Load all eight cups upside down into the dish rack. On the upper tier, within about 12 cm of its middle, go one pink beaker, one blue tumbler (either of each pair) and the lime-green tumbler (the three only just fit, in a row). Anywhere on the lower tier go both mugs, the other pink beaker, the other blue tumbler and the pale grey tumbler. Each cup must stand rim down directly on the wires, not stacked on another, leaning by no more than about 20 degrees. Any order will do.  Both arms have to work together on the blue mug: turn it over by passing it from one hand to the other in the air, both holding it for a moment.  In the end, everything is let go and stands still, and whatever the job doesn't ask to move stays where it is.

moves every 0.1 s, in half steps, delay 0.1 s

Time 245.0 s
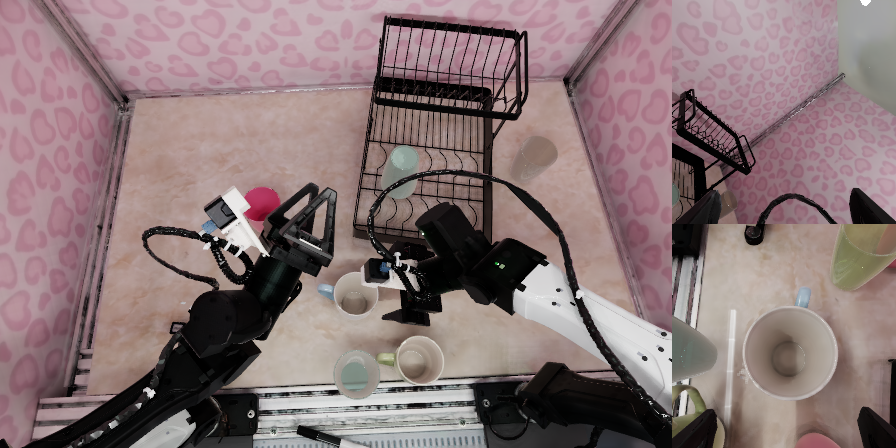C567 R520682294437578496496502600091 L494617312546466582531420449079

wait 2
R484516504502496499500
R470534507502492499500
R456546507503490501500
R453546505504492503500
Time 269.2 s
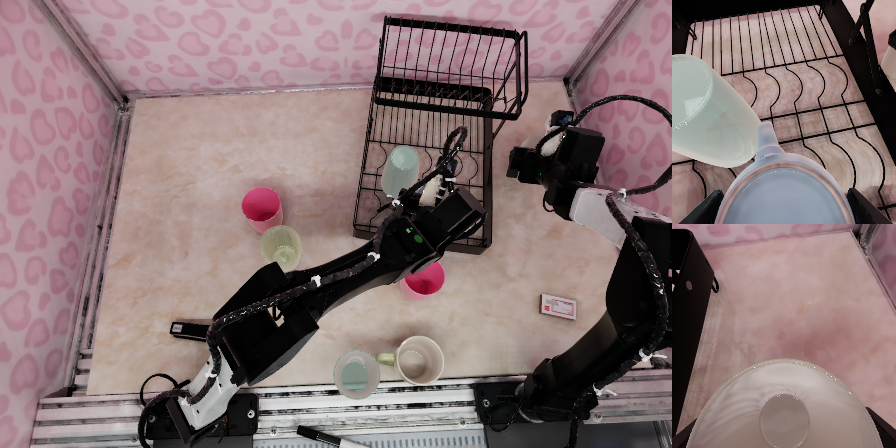C567 R608698375509566574599500489091 L544687342521566572596501471074

L500506496
hold
hold
hold
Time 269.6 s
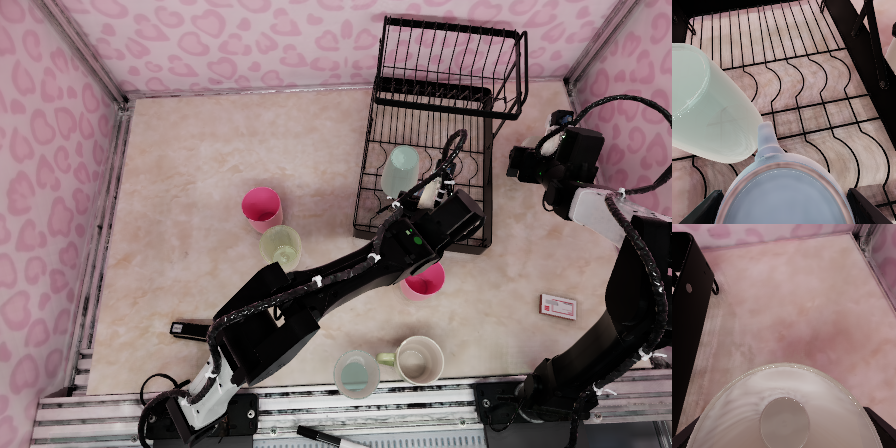C567 R608698376509566575599500488091 L544688341521566572596502471074

hold
hold
R500500500500500500460 L500502500500500500517
R500500500500500500460 L500500500500500500517
R500500500500500500460 L500500500500500500516
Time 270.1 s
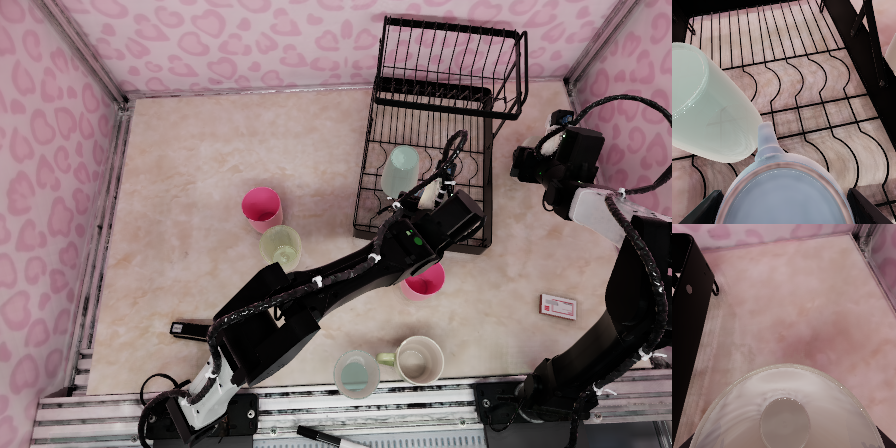C567 R608698376509566575599500488076 L545687342521565573596501472089

R500500500500500500460 L495508496
R500500500500500500460 L496510493496502505500
L496512493496502505500
L496510493496502505500
R500486500 L493494488496502505500
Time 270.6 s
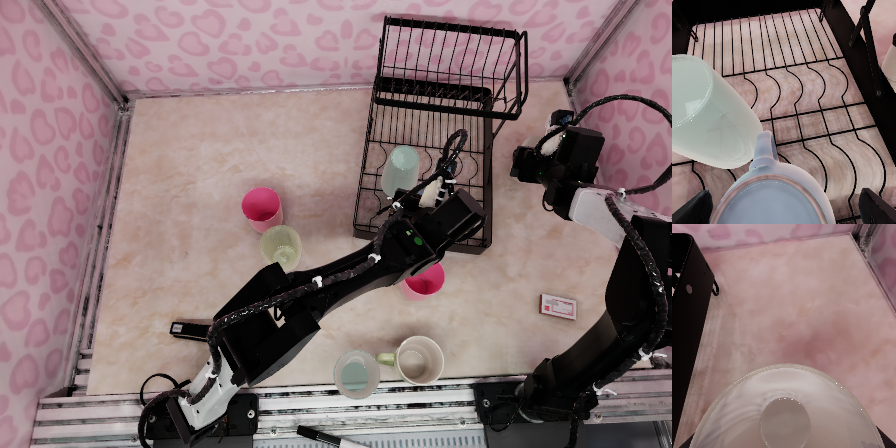C567 R608698376509566575599500488076 L545686342521564574596501472090

R500472500 L492478481
R499450498 L491452475
R500430496 L491424471499502498500
R493402470507502512490 L485396472502502486500
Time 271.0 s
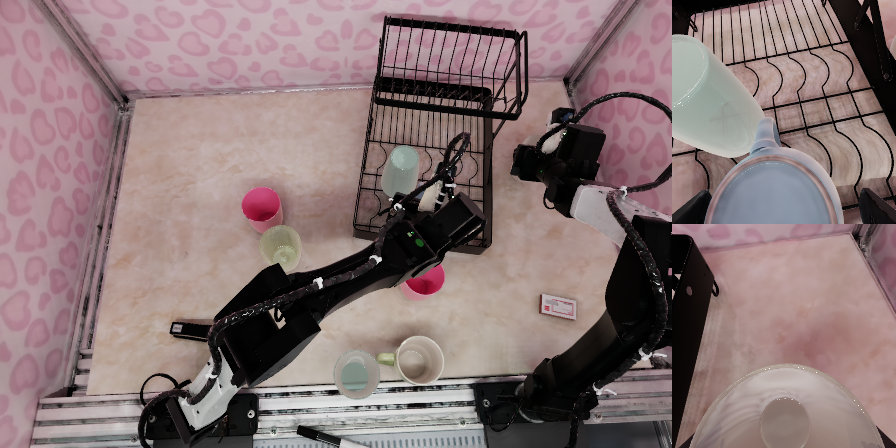C567 R609697376509567574599500488076 L544688340518568571596505471090

R486376447512504523490 L478376475505502475500
R474376433516504530490 L471384479505504470500
R465402421514502536490 L467412481503504471500
R463438416506500537490 L473434483503506471500
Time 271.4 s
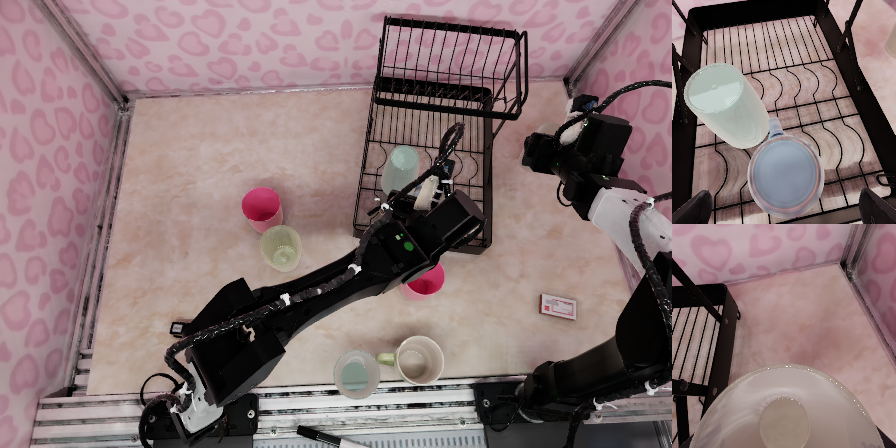C567 R606677370505560580598511486076 L540673334526565572595497469090

R468474435501498531490 L483458493501504477500
R460474437501498531490 L481454494502504474500
R451466437504498534490 L480440492505504470500
R441456427508498537490 L473432487505506466500
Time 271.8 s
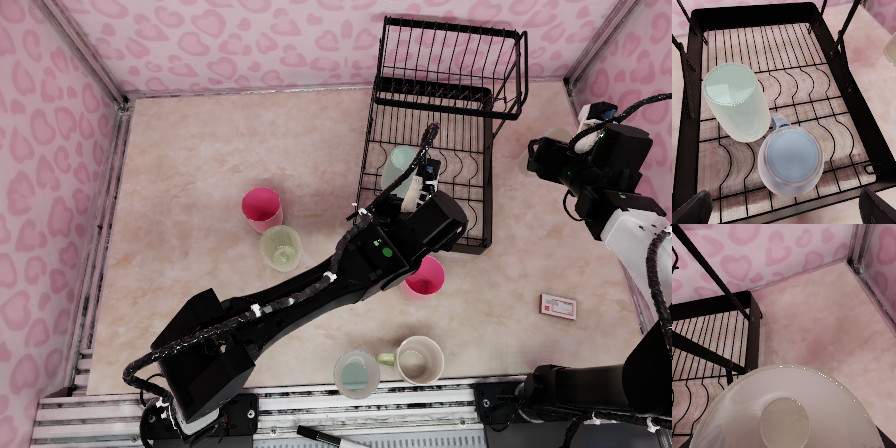C567 R603673361498560580596525484076 L536672332531564570594490468090

R429448433511498537490 L473420487507506462500
R417450442512496539490 L474418489509506461500
R408458449508496541490 L475424486509508461500
R431476459502496530490 L485440490507506469500
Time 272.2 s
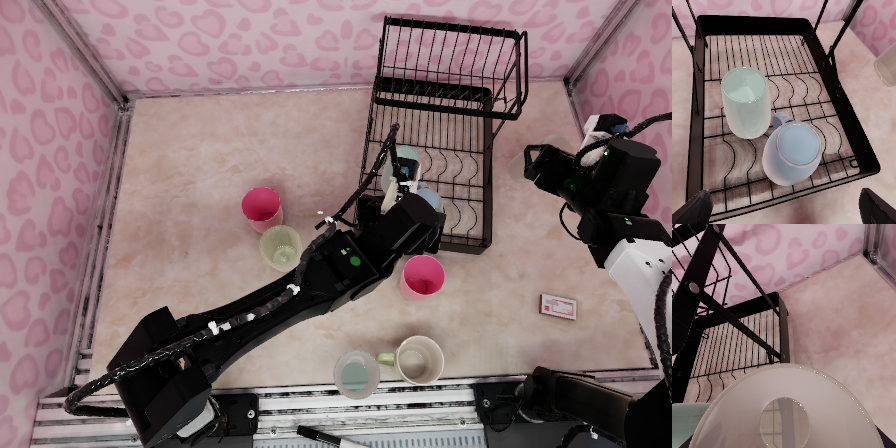C567 R593664353489553584590541486076 L530664329540558571591478466090

R434476465502496530490 L485442490507506469500
R428474466505498531490 L485440488507508469500
R414470461504496534490 L474440484507508467500
R434472469505498527490 L481442490507506471500
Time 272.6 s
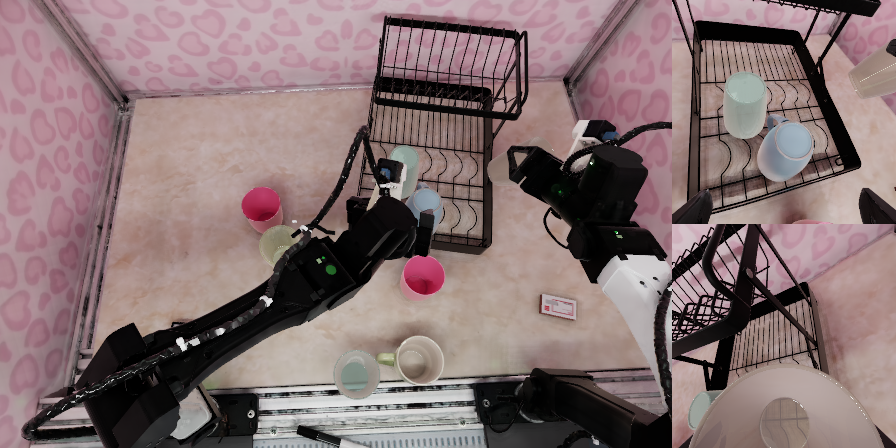C567 R581661350479550584583555488076 L526661326547554570588470464090

R442466472508500528490 L483436489508506469500
R441468470508502532490 L483436484510508468500
R430464467509500534490 L475442482508508469500
R426454467512498539490 L469434480511508465500
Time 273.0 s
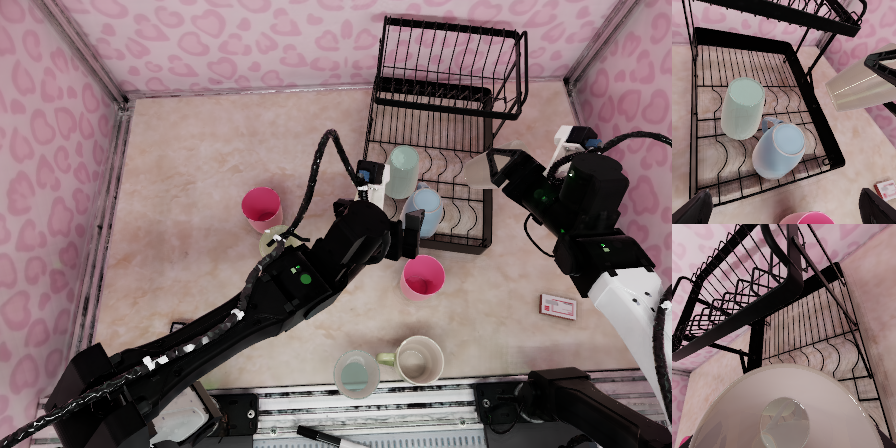C567 R570657346471545584575566490076 L522657324554547570584461462090

R430448467513500543490 L468428478512508462500
R444454471511500537490 L474434480511508465500
R442454467512500539490 L473434478511510465500
R441450465512500544490 L472434476512510462500
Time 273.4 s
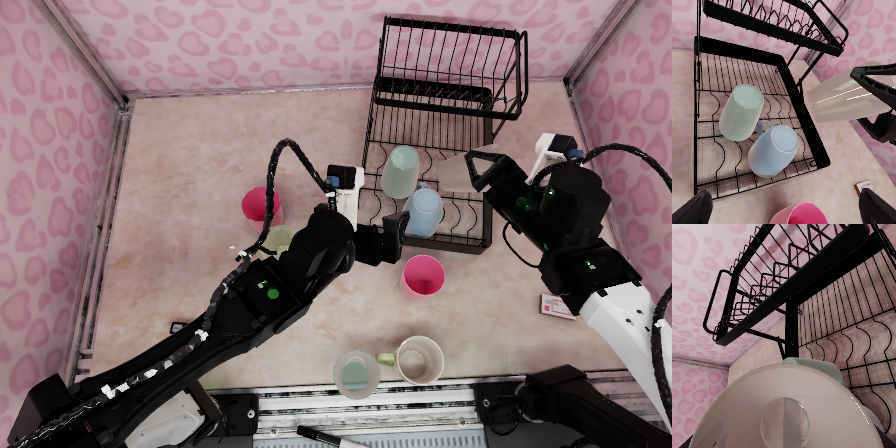C567 R560653342463538585563577493076 L517651321559539570579453460090

R449458468511498537490 L477444478510510468500
R449452468512498539490 L475438475512510467500
R447448467513498543490 L473432471513510464500
R453454466512498536490 L474442475513510468500
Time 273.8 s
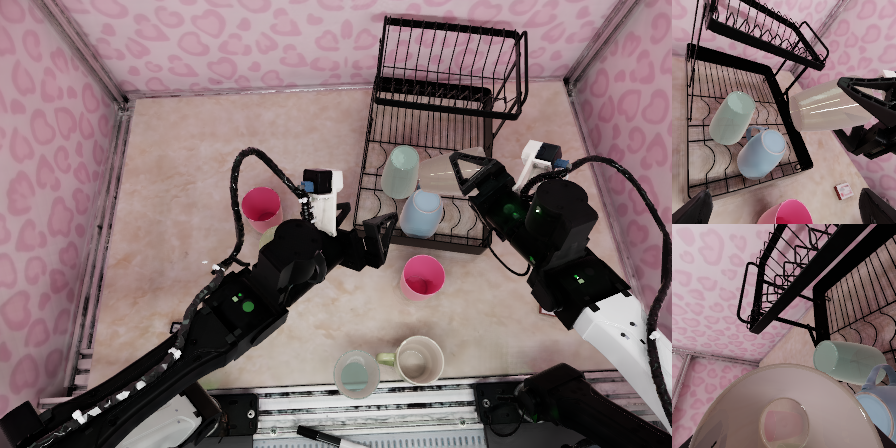C567 R548648337454528584547588496076 L511647317566529570570443457090

R451450463514498540490 L470438473512510467500
R451444463514498544490 L469436471514512466500
R458450468513498538490 L474448473511510469500
R456446464513498543490 L472442467515510468500
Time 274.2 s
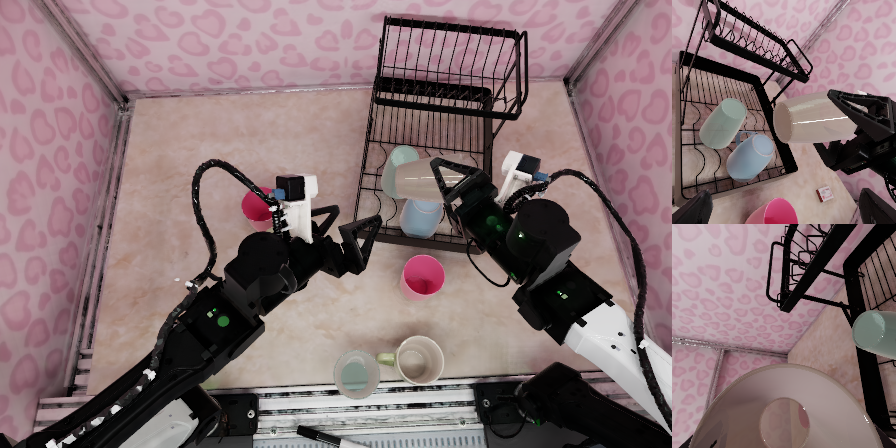C567 R538644332447517583531595500076 L505642314570518569562436455090

R455442462515498546490 L471440466514512466500
R464452465513498538490 L473448471514510470500
R463450463512498541490 L469442467515512469500
R458450463513498545490 L469440462516512467500
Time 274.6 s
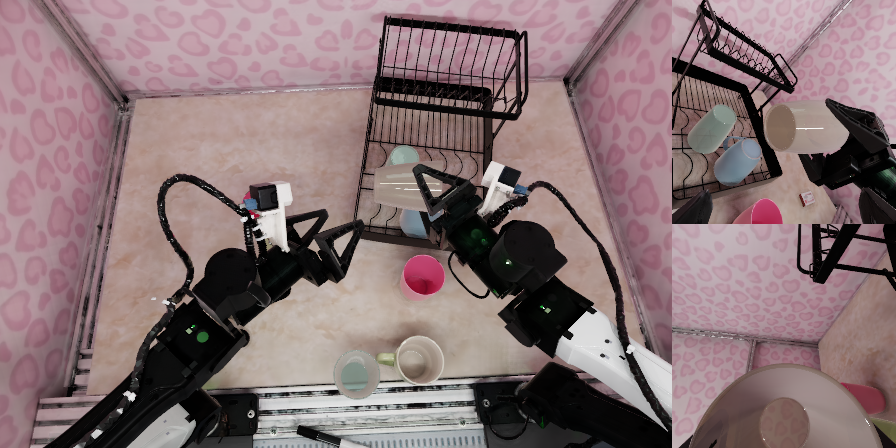C567 R530638327443503582513599505076 L501637311573507568552430452090

R465462468509498538490 L472450467513510473500
R469462467509496538490 L472446465515512472500
R477458469509498538490 L475448466514512475500
R476458467509498538490 L472456465514512475500
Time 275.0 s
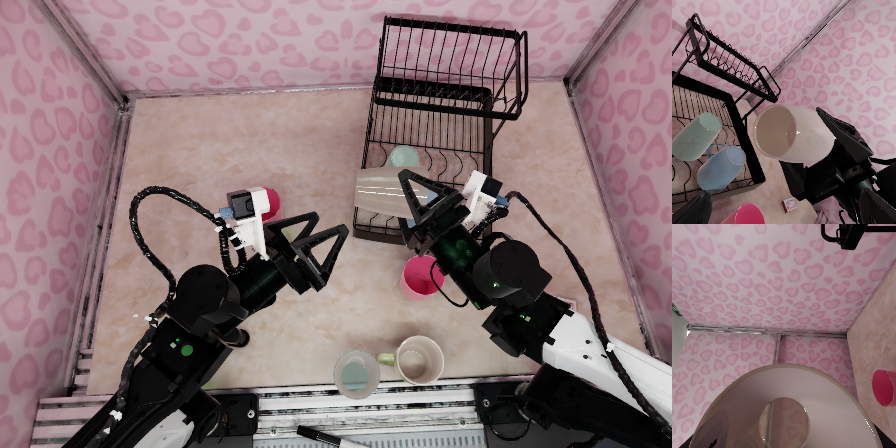C567 R522633322441491580495600508076 L495633307574496567543426449090

R483470473508498528490 L482462471512510480500
R492474477506500524490 L486464473511510483500
R498476479507500521490 L487466475512508485500
R492480477507498521490 L484468474510508485500
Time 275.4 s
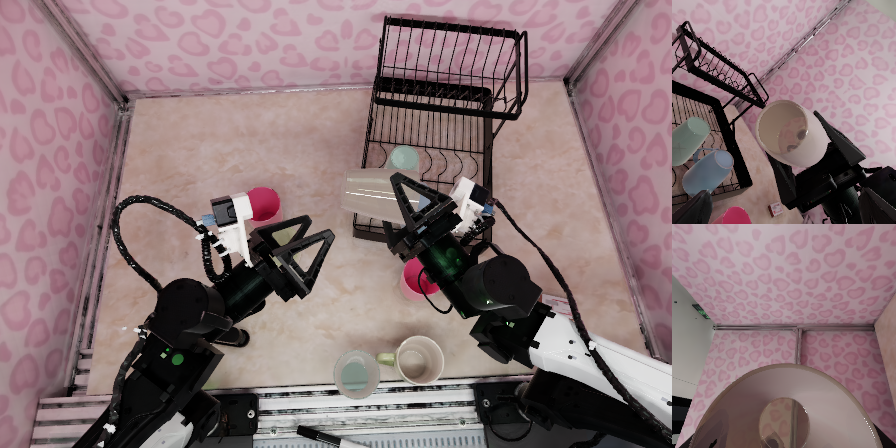C567 R518629319441482579483598510076 L492631305575489566536424446090

R493486479505498518490 L485468476511508487500
R496488480504498516490 L486470478511508487500
R496486480503498514490 L489474479511506490500
R496488480505498513490 L491478478511506490500
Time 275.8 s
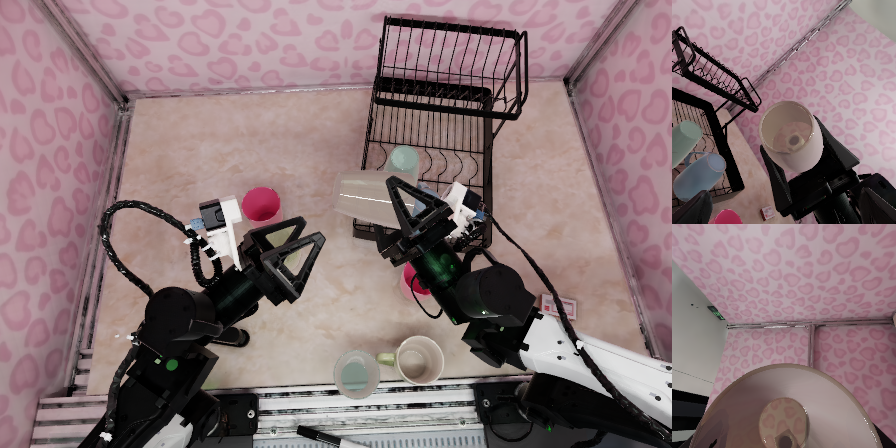C567 R515627317441476578475596510076 L490629303575485565532423445090

R494492480504496512490 L489474479511506490500
R499494485503498510490 L491476482511506490500
R502494487503498505490 L493480486510504493500
R506496490 L497482486509506495500
